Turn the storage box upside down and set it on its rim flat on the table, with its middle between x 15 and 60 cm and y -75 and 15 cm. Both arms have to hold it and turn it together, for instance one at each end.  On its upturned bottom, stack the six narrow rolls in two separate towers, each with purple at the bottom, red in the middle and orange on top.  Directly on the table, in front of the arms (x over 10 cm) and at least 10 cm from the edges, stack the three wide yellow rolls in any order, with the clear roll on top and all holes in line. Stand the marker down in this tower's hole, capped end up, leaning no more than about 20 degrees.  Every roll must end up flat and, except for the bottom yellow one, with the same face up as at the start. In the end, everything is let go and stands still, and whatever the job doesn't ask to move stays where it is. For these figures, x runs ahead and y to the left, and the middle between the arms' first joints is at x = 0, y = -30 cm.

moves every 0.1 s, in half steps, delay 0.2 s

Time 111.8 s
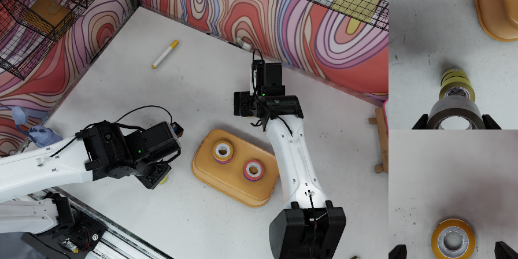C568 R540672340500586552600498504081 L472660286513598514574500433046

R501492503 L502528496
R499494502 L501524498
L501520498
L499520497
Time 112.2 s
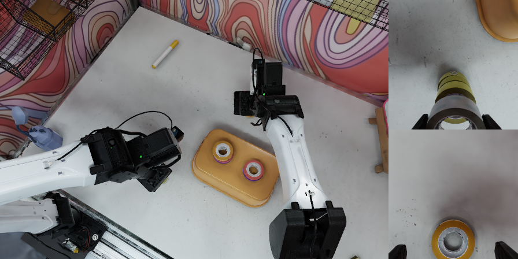C568 R540672340500585552600498504081 L472664285514598515574500433046

L496522495501500498490
L496516495
L499510497
L499508497
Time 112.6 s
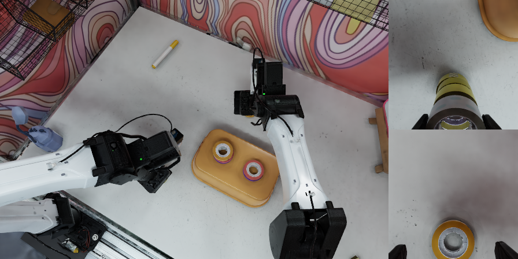C568 R540671341500585553600498504081 L472667285514598515575499433046

L499508497
L496508498
L496508498
L496506498
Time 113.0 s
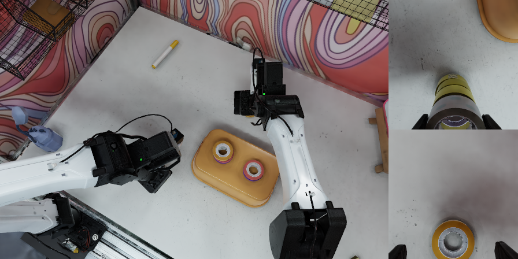C568 R540671341500585553600498504081 L472667285515598515574499433046

hold
hold
L500496500
L500496500
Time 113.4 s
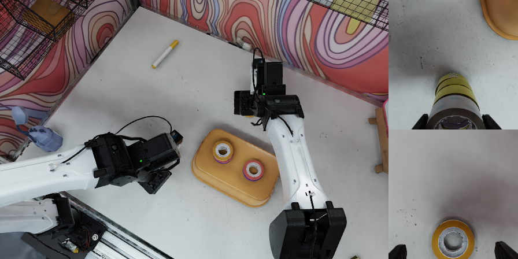C568 R540671341500585553600498504081 L472668285514598515574499433046

hold
hold
hold
hold
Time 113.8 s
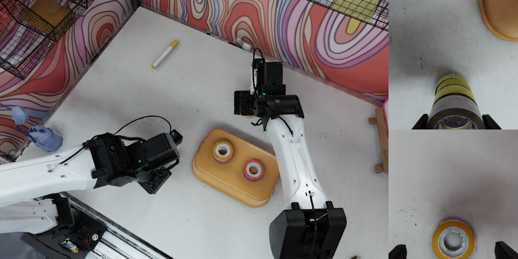C568 R540671341500585553600498504081 L472668285515598516575499433046

R502516501 L500502500
R502530501502500501500 L500504500
R502544496 L500506500500500500515
R500552496500498500500 L500506500500500500515
R499540502 L496506498499500502512
R500526509504500500500 L495504497498500504500
R500524509 L491492495497500505500
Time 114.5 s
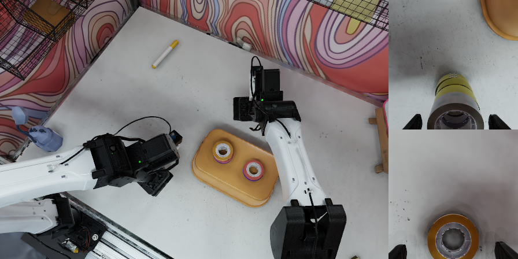C568 R540677338500587550600498504081 L472668285515598516575499433059

R498524508 L488482493496500507500
R500530504 L491460495497502505500
R499534502 L501438498499504502500
R500534500 L512426516503508495481
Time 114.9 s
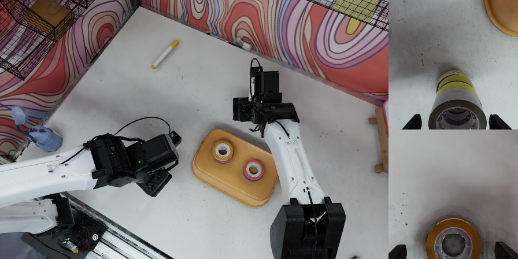C568 R540679339500586552600498504081 L471669284514598515575500433060

R500536500 L516428529504510493481
R500534500 L506454565505508496490
R500532500 L497474598504502497500
R500530500 L491494625501500498500
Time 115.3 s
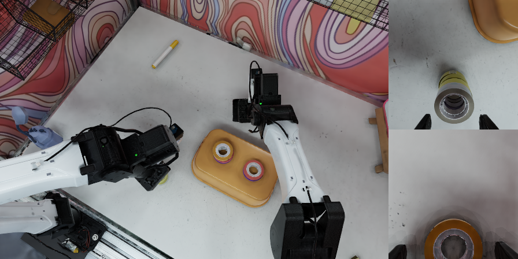C568 R540680339500585552600498504081 L473659285516597516573499432042

R500532500 L495506634500502500500
R500528500 L502508638502506496500
R500528500 L508504641504506493500
R501530498497500501460 L507504643505506491500
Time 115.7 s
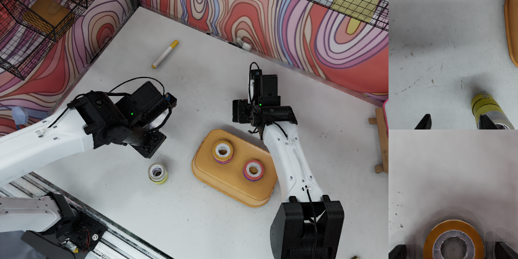C568 R540681339500585552600498504081 L469657304515597520577501436042

R501532498496500500460 L508504643505506491500
R500532496496500500461 L506506644505506491500
R498534495496498500472 L505508642502506492500
R499530493494500499492 L503508641502504492500
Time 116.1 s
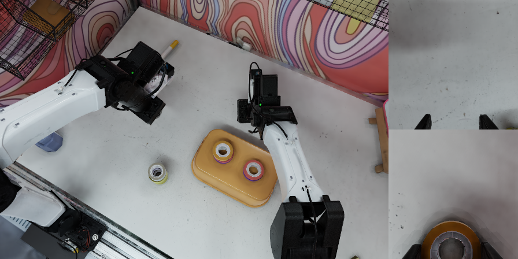C568 R540681339500585553600498504054 L468658326515596522579502439042

R499526493493500501492 L501510640499504493500
R500516488491500500492 L498512638499502493500
R500506487491500500490 L494516636499502493500
R500488484489500499490 L492516637499500493500
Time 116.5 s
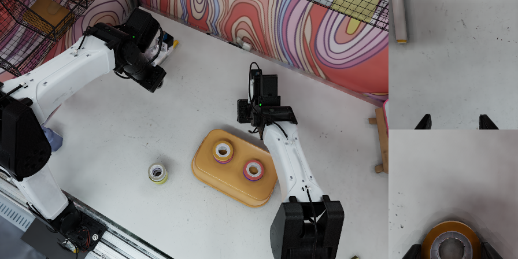C568 R540681339500585552600498504054 L467659353517595526581502441042

R500472484491500500490 L495516639501500494500
R501442489493500501490 L499526627504502493500
R500426491 L500542609505502491500
R501400494500500500490 L495574552493504496500
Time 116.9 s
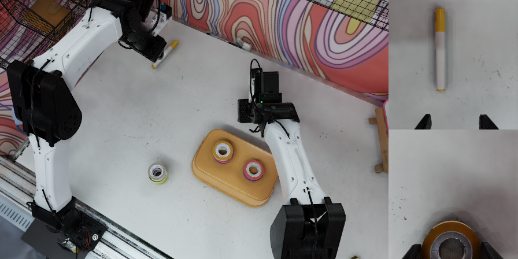C568 R540678338500587549600498504054 L467659378519593532583503444042

R499398490502500501490 L492598514487504500500
R501402485503500499490 L494580494487506500500
R500392487507500499490 L499554497490506497500
R500388479509498500490 L502528508497504494500
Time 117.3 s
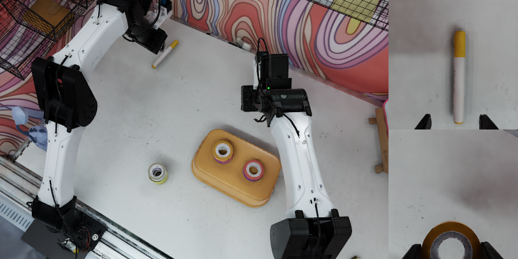C568 R540660339500585553600498504054 L466667386518593532583503444042

R499392468509498500490 L503520511498504495500
R501412457504498500490 L501520510498504495500
R500406454507498499490 L500522509
R497412451509498500490 L500518509
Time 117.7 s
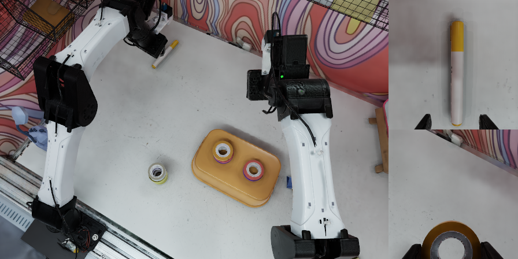C568 R540640338499579561600498504054 L466670386518594530583502444042

R496428445505496498490 L499512506
R495478425494496499490 L502502505
R496514416489494499490 L503494504
R491546399483494498490 L504492502
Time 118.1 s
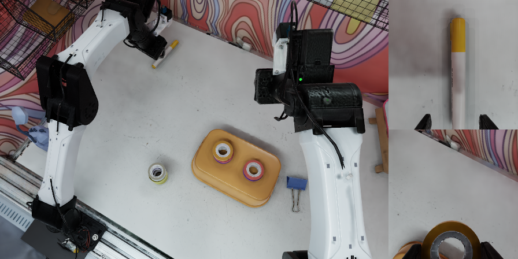C568 R541623327499577563600498503054 L466673386520594528582500443042

R486548399485492499490
R483538402489492499490
R481532405491492500490
R481542414491492500490
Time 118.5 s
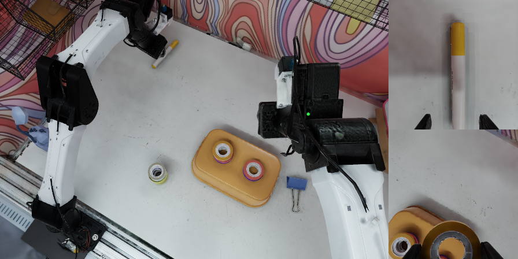C568 R541628307499585553600498505054 L466673387521593529582499442042

R483554422488492498490
R484570446489492499490
R485578465490494497490
R487588477492494498490
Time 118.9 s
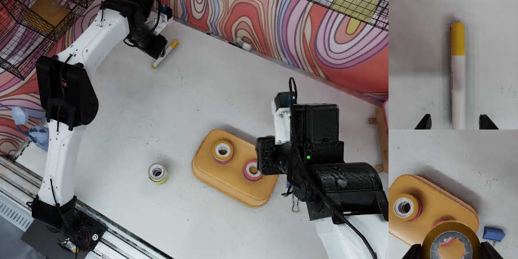C568 R540633290498588548600499507054 L466673387521593529582499442042

R491590484492496498490
R492564493
R493534505 L500496500
R493510512 L499494502
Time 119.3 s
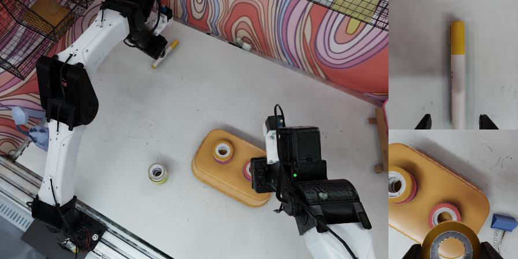C568 R539646283498591540600499509054 L466673387521594528582499442042

R492508511 L500494500
R493512505 L500494500
R493512505 L500494500
R495514502 L499494502
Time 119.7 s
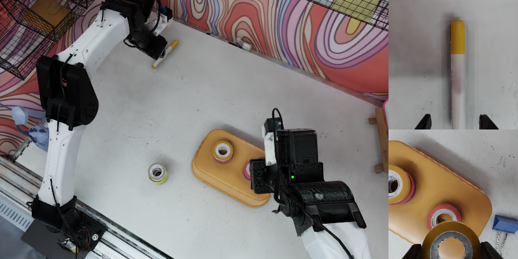C568 R539647284498591541600499509054 L466673387521594528582499442042

R497512501 L499494502
R498512499 L499494502
R500508500 L499494502
R500508500 L500494500
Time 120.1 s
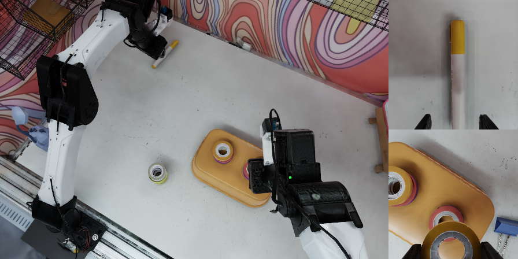C568 R538647284497590542600499509054 L466673387521594528582499442042

R500506500 L500494500
R500506500 L499494502
R500506500 L499494502
R500506500 L500496500
R500506500 L502496501
R500506500 L502496501
R500506500 L499496502
L499496502
L500496500
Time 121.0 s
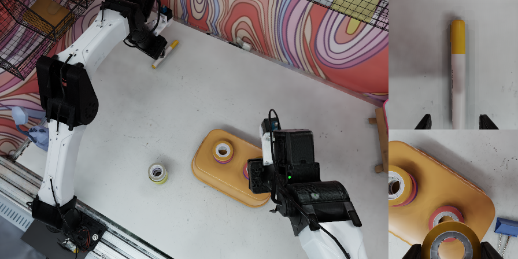C568 R538648284497591542599498510054 L466673387521594528582499442042

L502496501
hold
R495514513508500502490 L502512501
R488528526517500502490 L503528499503500499500
R488544523517500502490 L502542496500500500500
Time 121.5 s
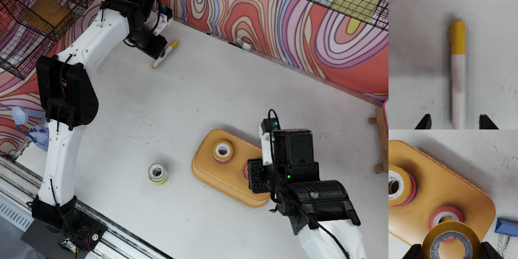C568 R538648285497591542599498510054 L466673387521594529582500442042

R489540521517500502490 L499552493
R492528519515502501490 L501546498500500500500
R495520518515502501490 L501542498
R497512514512502502490 L501530503
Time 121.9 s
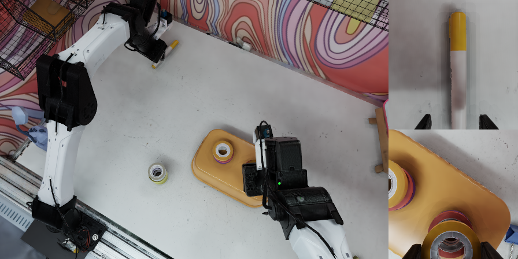C568 R536657285496590544599498511054 L465677386520594528582499442042

R500506513511504501490 L501530503500500500500
R502502508506504501490 L502528501
R502504501 L500530500
R503504499 L499534497
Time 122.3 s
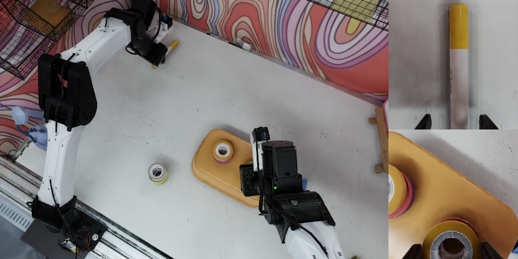C568 R536660286496587548599498512054 L465680386520594528582500442042

R503506499 L499538497
R502506496500504500514 L498540495
R502506496500504500514 L499538493
R504508493497504501511 L498540492495500502500
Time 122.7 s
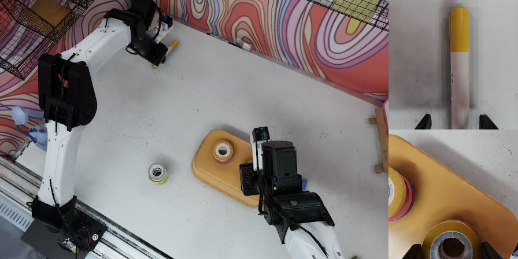C568 R536660287496587549599498512055 L466680386521593529582500442042

R504504493 L498538492494500503500
R504496489496504500500 L497536494495500502460
R505486482493504501500 L498536495495500502460
R505452496497504501500 L498538492495500502479
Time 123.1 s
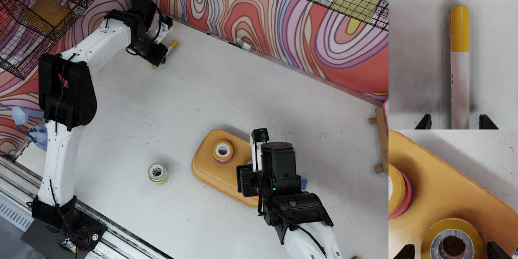C568 R535661286496587548599498512066 L466681386521593529582500442031

R502418508506504501500 L499538490494500503486
R502418517510504503500 L497536489492500502495
R502442508508504502500 L496532486492500502495
R503466495 L495522484489500503495
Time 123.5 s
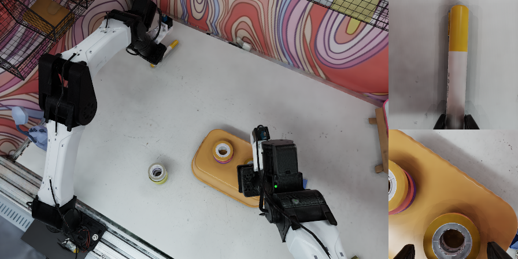C568 R535658286496588547599498512066 L466681386521593529582500442015

R504472493 L493512480488500505490
R504470497506504501500 L497490485492500502490
R504468500506504501500 L500470496496500500504
R504470502506504501500 L516444509508500493500
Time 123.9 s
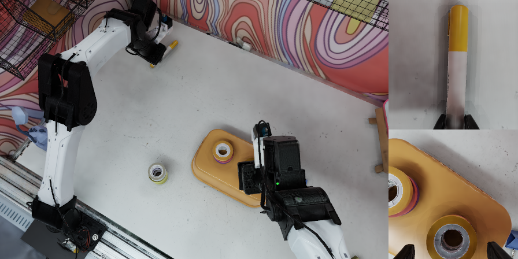C568 R535656286496588547599498512066 L465680385520594528582500442015

R503476504506502501500 L529424518521502486500
R503486504 L536432467523506478490
R502496501 L542436423526512473490
L549444385526516469504
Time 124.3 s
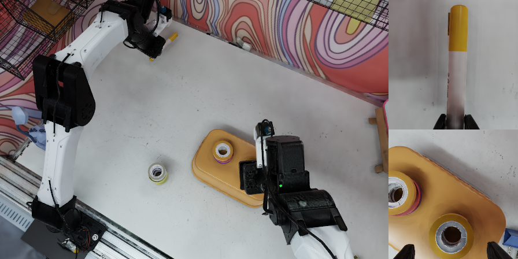C568 R536652286496587549599498511066 L466672386522592532582501443015

L562440395533516464500
L564442403537516461500
L563448405535514460490
L560448403535514460490
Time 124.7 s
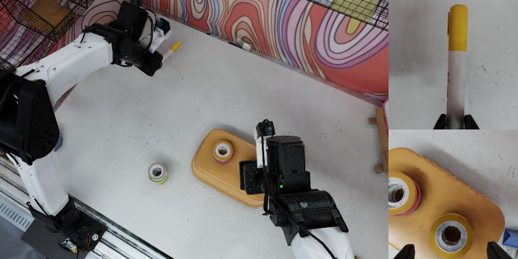C568 R536652286496587549599498511066 L470663365534586539578498437015

L558446402535514460504
R497506494496498503500 L556444401535512460500
R489508487493494505500 L555442398533512461500
R475492487490488515479 L551444398533510461490
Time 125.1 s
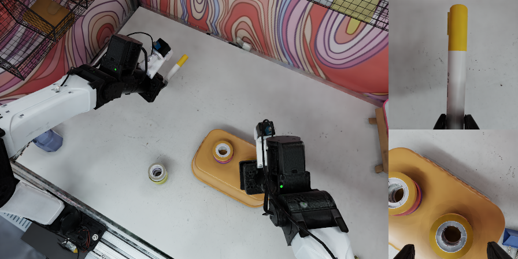C568 R536652286496587549599498511066 L475657348547575547573496432015

R464474487488480523479 L546444398533508464490
R452444497489474533488 L542446398533508464504
R447432501491468538500 L541446399533506465500
R444434499486466542500 L542440398533508461500
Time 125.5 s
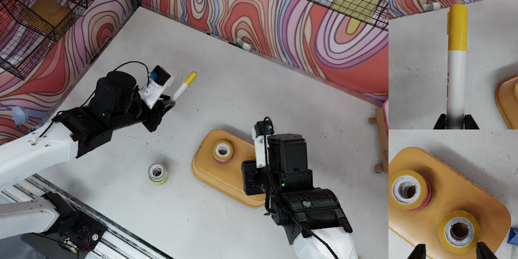C568 R533648286489587548599504515046 L483648325565555552565495424015

R438446493481462544500 L543436396532508458490
R435450490478460545500 L536444404534506455490
R435448490480460546500 L532452412533502452504
R438446501483464543500 L526492432524500461500
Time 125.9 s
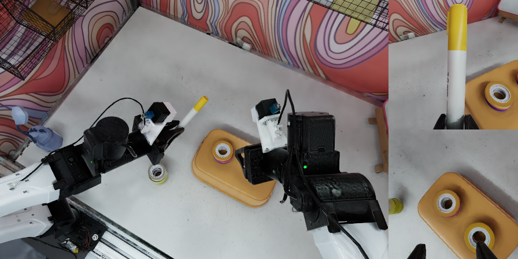C568 R527631289467582547594522528046 L490640304578535551556497417015

R443448512489466542500 L523518444515500467500
R440476518491472534500 L511560472506496485490
R439502517492476527500 L500592487501494498490
R437540502487482520500 L496564500499494497504
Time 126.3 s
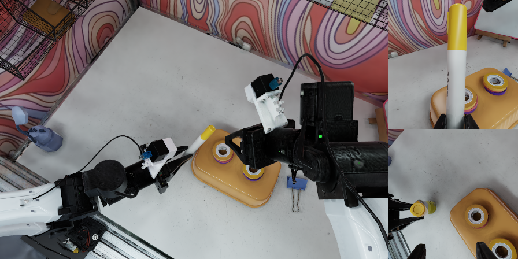C568 R519618293446574540583538541046 L495643291585519549550499413015

R435560494483484514500 L496524503502496492500
R447554494487488511500 L499484502504498484500
R463542496489492508500 L500482500503498486500
R482528504493496508500 L498498499501498494500
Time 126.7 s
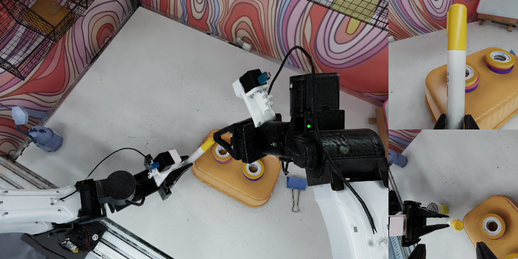C568 R513620294439571534577545545046 L495654290583522550552500414015

R486520504494496506500 L496506498
R487522502494496506500 L496508498
R487524500493496505500 L496508498
R488524500493496505500
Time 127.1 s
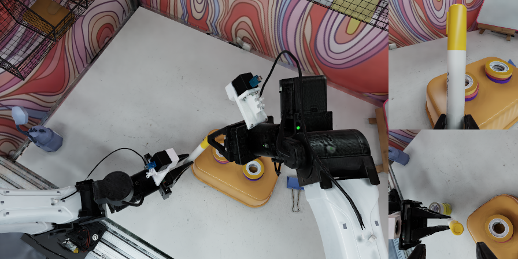C568 R511621294438571533577546545046 L495652290584518551552499415015

R490518501494496503500
R493514501
R496506500
hold
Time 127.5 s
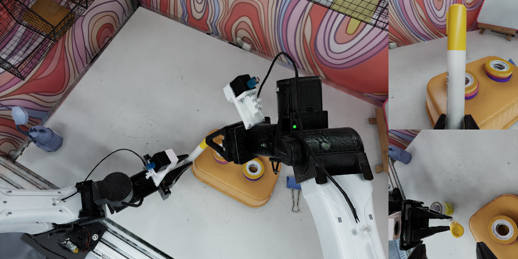C568 R510624294436571530575548545046 L495652290584518551553498415015

hold
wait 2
R495508509504500500500 L500502500500500500490
R490520518509502500500 L500502500500500500504
R483534518507502499500
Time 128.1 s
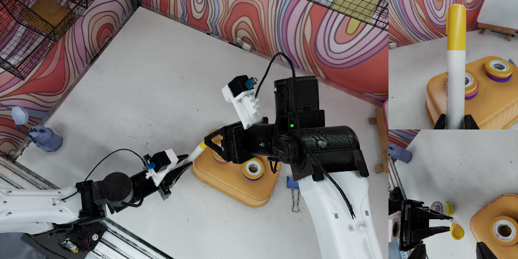C568 R509625294435570530574549545046 L495652290584518551553498415015

R479540514504504500500
R479528514507504499500
R483524511505504498500 L500498500500500500490
R490512510505504498500 L500498500
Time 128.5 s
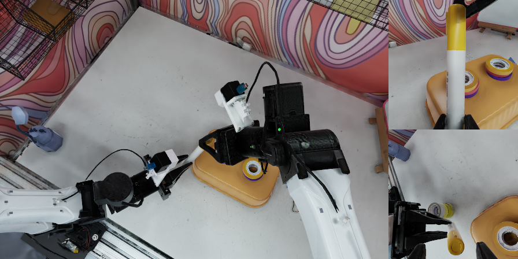C568 R506631295435570528573550546046 L495653290584519551553499415015

R495506509505506498500 L500498500500500500504
R501502507505506498500
R503500506504506497500
R506492506505506496460
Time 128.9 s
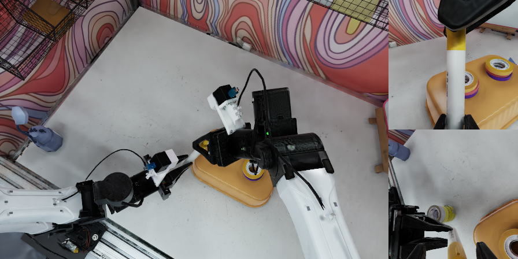C568 R503635295434570528573550546046 L495653290584518551553499415015

R506492506506506497460
R506492506505504496473
R505490503505504498485
R505488503505504498485
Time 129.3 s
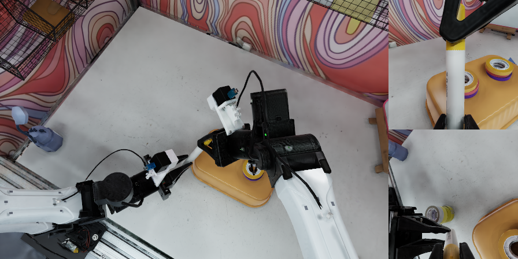C568 R503636295435570528573550546015 L495653290584519551553499415015

R505488503505502498485
R505488503505502498504 L499506502498500504532
R505488503 L496518503498498508532
R504490502 L473538490494498519520
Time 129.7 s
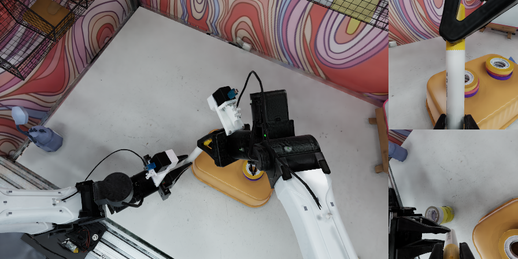C568 R503636295435570529574550545015 L494653290584519551553499415020

R501492498 L451554478494498528500
R506500501499502497500 L421534461495502522500
R509508505498504495500 L401518455495504518500
R494504499504504484500 L394486495494490506500
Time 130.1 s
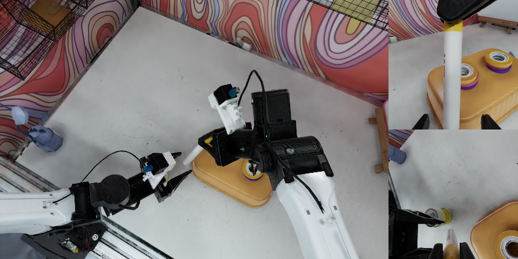C568 R504635296436570532575548546015 L491654287583523551552500415045

R474498493509504475500 L396474532493476505500
R441484479515500467500 L398510574488464523500
R418472471521496461500 L399534598480462537500
R412466470526496457500 L402534601477466538500
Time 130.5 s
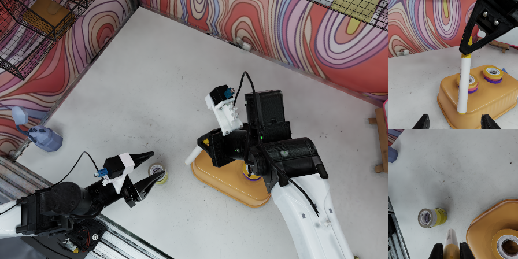C568 R501635295442574534579540546015 L475641287582511556557494418045

R417462477527500455500 L408524589476476532500
R414456483530500462500 L421514578476484528500
R409454487530500466500 L429508575478488524500
R430492494521500475500 L446506562481492519500
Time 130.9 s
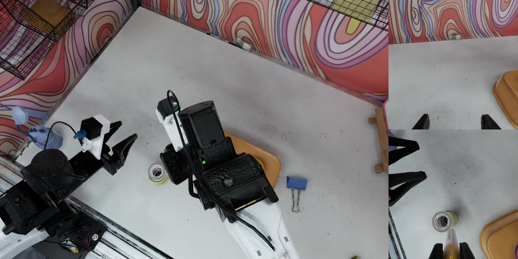C568 R483629289454579541580517557015 L456642307559526577580497440045

R452532501511504479500 L458498552486496513500
R487578507497506480500 L483494527493502508500
R505596512492508485500 L499492511498508504500
R506580515492508489500 L507494499501508503500
